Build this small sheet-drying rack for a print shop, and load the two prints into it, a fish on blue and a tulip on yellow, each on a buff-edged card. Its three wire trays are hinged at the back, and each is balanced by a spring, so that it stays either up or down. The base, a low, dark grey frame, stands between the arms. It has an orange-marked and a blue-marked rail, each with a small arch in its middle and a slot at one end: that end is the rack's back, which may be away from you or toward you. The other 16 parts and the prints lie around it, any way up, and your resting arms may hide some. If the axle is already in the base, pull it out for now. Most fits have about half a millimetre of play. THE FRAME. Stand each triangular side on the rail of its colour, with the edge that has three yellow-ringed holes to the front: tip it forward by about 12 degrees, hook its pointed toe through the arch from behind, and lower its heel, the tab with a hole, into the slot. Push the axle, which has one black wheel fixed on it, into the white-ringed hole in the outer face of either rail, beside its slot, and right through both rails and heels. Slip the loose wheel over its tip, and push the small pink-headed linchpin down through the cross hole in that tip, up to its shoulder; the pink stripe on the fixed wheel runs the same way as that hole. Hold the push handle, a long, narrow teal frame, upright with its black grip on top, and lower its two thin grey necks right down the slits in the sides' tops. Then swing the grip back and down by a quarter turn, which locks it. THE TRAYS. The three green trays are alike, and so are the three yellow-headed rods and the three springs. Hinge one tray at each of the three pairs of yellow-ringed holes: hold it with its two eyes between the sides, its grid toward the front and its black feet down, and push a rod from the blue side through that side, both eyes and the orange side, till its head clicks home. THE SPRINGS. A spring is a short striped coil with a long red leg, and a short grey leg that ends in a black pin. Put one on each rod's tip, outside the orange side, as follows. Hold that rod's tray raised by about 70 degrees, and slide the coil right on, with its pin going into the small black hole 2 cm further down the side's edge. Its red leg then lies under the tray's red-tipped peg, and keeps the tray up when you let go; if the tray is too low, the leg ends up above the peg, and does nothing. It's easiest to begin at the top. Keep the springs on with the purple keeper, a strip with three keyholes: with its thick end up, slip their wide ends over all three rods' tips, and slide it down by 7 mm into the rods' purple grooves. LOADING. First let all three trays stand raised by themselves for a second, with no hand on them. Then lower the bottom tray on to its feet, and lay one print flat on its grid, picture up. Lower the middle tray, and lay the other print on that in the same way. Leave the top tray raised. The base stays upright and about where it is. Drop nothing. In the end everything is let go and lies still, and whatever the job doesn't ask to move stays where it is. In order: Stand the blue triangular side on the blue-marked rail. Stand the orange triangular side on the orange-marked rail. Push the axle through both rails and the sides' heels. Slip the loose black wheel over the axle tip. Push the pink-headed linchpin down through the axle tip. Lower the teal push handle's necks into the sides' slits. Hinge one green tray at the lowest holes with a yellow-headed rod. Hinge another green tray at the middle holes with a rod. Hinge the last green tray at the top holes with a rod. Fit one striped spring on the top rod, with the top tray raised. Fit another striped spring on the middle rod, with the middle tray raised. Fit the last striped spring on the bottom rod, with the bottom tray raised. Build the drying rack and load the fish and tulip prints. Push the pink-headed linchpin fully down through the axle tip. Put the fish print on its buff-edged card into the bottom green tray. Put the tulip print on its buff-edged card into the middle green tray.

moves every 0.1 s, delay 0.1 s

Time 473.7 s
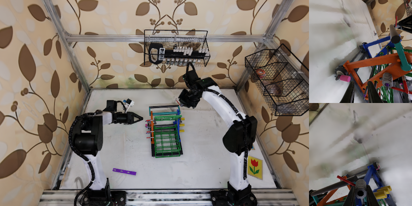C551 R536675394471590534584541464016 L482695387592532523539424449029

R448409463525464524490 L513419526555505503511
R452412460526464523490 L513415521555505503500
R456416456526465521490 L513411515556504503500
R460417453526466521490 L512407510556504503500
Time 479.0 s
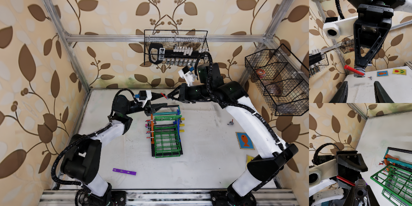C551 R516630367421552532561570538016 L513635367597481514519530407039

L500494501
L500495500
L500496499
L500497499
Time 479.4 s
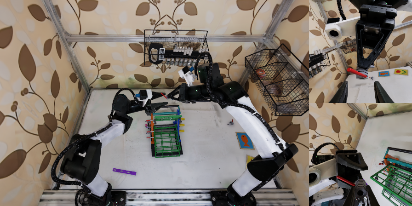C551 R516630367421552532561570538016 L513635368597481515520531407039

L499496498
L499497498
L499497498
L499497498
L499498499
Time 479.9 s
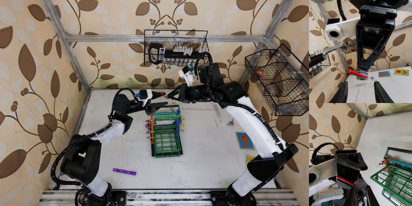C551 R516630367421552532561570538016 L513634368597481515520531407039

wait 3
L500498500500500499500
L501497501500499498500
L504497501
L507498501
L508498500
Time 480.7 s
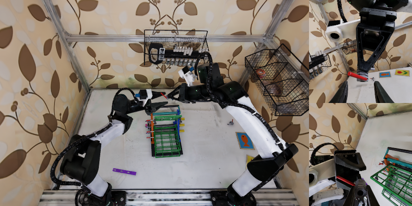C551 R516630367421552532561570538016 L514633367597480515521532407039

L507498501
L505500502
L503501503
L502503503
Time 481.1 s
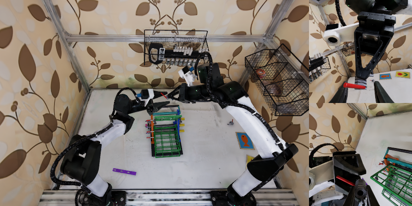C551 R516630367421552532561570538016 L515632367597479515521532408039

L502503503
L502504503
L502504503
L502504502
L501504502
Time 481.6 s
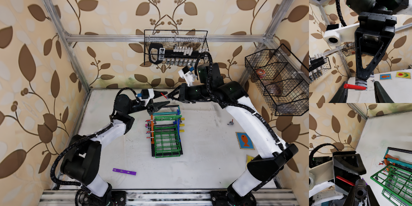C551 R516630367421552532561570538016 L515632367596478515522532408039

L501504502
L501504502
L501504502
L501504502
L501503502
L500502501
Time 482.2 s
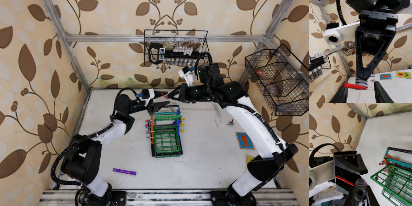C551 R516630367421552532561570538016 L516633368596479516522531407039

hold
hold
hold
L500499499500501500460
L500499500500501500460
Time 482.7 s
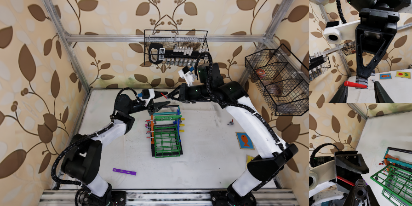C551 R516630367421552532561570538016 L516633368596479516522531407017

L500499499500501500483
L500499500500501500485
L500500500500501500485
L500500499500501500485
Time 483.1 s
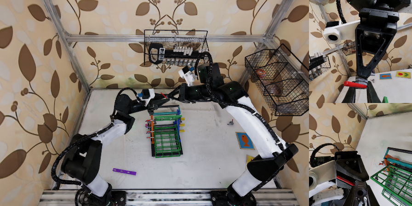C551 R516630367421552532561570538016 L516633368597479515522531407016

hold
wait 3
R500500499500500500518
R500500499500500500518
R500500499500500500516
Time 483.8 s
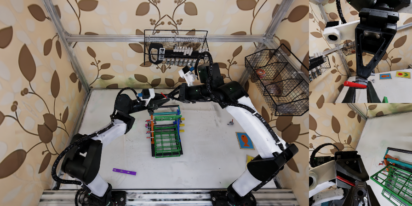C551 R516630367421552532561570538032 L516633368597479515521531407016

hold
hold
hold
R506499495499499499500
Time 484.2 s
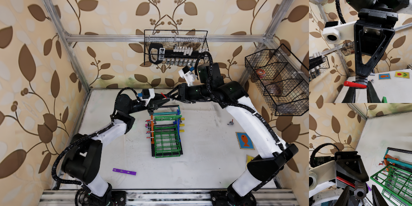C551 R516630366421553531561570538033 L516633367597479514521531407016

R513498491497498498500
R520493487498498499500
R526486485
R526483489501501500500
R522479492503502501500
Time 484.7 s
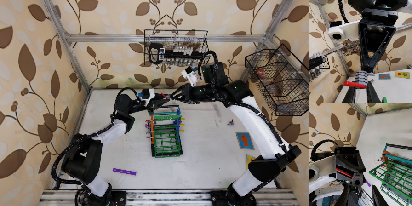C551 R522628364421553530561570537033 L516633367597479514521531407016

R514485494
R508492496
R505497497
R504499498
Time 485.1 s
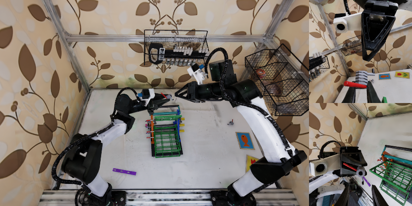C551 R524625363421552532561570538033 L516633367597479514521531407016

R504498499
R504498499
R504497499
R503497499
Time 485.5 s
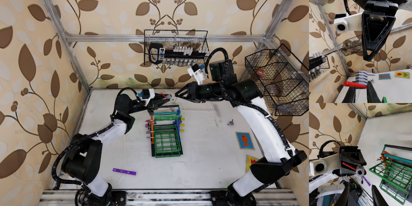C551 R525625363421552532561570537033 L516633367597479514521531407016

R502498499
hold
hold
hold
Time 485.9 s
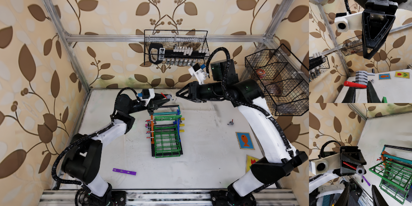C551 R525624363421552532561570538033 L516633367597479514521531407016

hold
hold
L494498504511495503490
L489495508521491505490
L481488511533487508490
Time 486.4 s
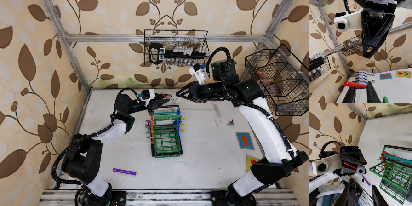C551 R525624363421552532561570538033 L515633368597480515522538410016

L474478512541484509490
R500502502501500499500 L469467509547483510490
R502503503503500497500 L468460506550482511490
R498512502509497490488 L467462504550482513490
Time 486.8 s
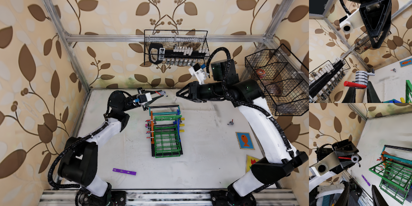C551 R525624363421552532561569539033 L506628373595481525531572438016

R495522501515495482488 L466467504549482515490
R489536496521490473493 L465484509543482518490
R484545491525485467500 L464499514536483520490
R483548487528481464500 L469528518518487518490
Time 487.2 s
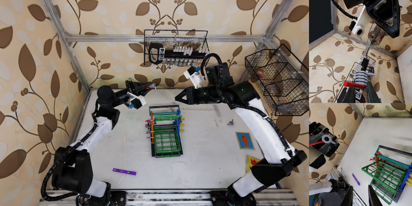C551 R522633361428562533568549555022 L494621376592483536525595482016

R485547486530479463500 L475550521502491515490
R485544486531478464500 L482569518490495512490
R485541487532477466500 L485582517483496510490
R488546487532476468500 L485588513479497509490
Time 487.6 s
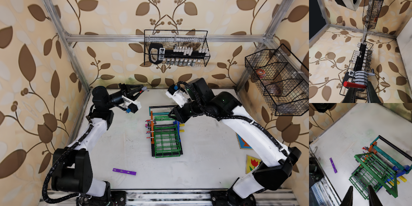C551 R516652351446577533556504583022 L486641383589497546513598482016

R491552487532476470500 L485588508479498508490
R497558484530476470500 L484585500479498508490
R500558483530475471500 L484585495479499507490
R504555481528476472500 L484584487478499506490
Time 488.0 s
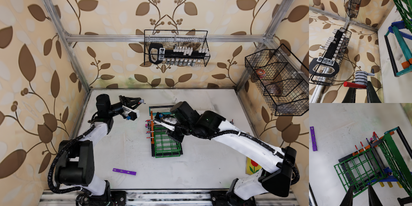C551 R516672342459583537529474592022 L481665384586512549507593465016

R508553480526476474500 L484583482478500506490
R509545482521480479500 L485578476478500505490
R508540485517483484500 L486573473479500504490
R503529497511491491500 L492561474481499502490
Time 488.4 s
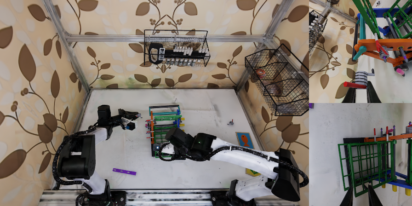C551 R520691333469585542496455589022 L476689378584527548503584446016

R498524505506497496500 L498550477483499500490
R498514508503501498500 L510531484488500499490
R500512506501503497500 L520516489492502498490
R503511503501503496500 L519504495496502498490
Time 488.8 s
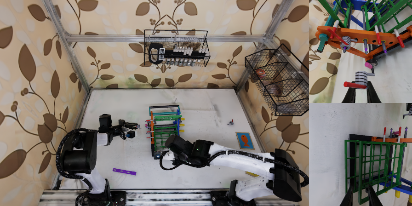C551 R520695333469584543491452587022 L476702372582535544502576435016

R504509503501503496500 L512500497496502498490
R504508503501503496500 L503501499496500498490
R504508503501503496500 L501502498496500498490
R504509503501503496500 L501501498496500498490
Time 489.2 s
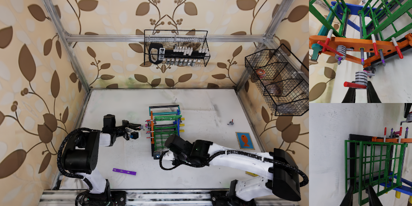C551 R520696333469585543491452587022 L480702372583535543501577436016

R504509502501503496500 L501501498496500497490
R503507502500502497500 L501501498497501498490
R503504501 L501501498497501498490
R502502500 L501500498
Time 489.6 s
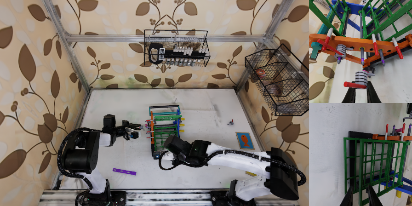C551 R521697333472585545491451587022 L480703372583535543502575434016

R501502499 L501499498
L501499498
hold
hold
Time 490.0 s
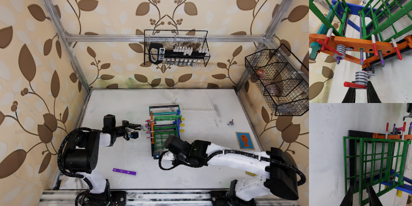C551 R521698333473585545491451587022 L480703371584535542503574433016

hold
hold
hold
hold
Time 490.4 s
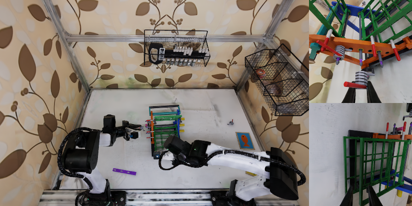C551 R521698333473585545491451587022 L480703371584535541503574432016

hold
R495500503501500502500
R490501506503500505500
R488505509503500506500
R486508511503500506500
R488510512502500504500
R490511512
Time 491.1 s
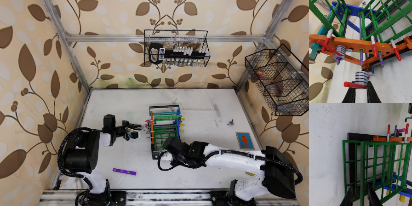C551 R518702335471584546493450586022 L480702371584535541503574433016

R493509510501500501500
R495507508
R496503506500499501490
R498499505500499501490
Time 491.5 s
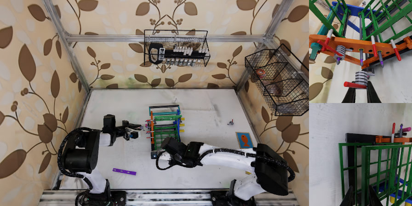C551 R518706337472584546493450587017 L480702371584535541503574433016

R499499502500499500494
R499500500
R501497498498498499500
R503495497497498498500
R504489496495498497500
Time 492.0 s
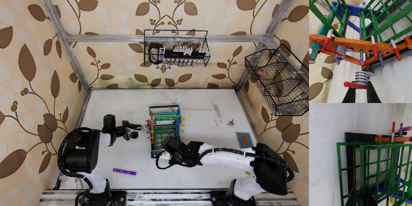C551 R518706337473585546493451587012 L480702371584535541503574433016

R505483496494497497500
R504476497494497498500
R502471499494497499500
R501466502495497500500
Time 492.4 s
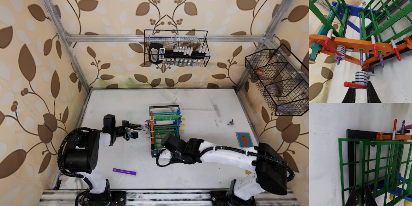C551 R520702337476588541491456589012 L480702371584535541503574433016

R500464503495497501500
R500464506496498501500
R500464509497498501500
R499465512497498501500
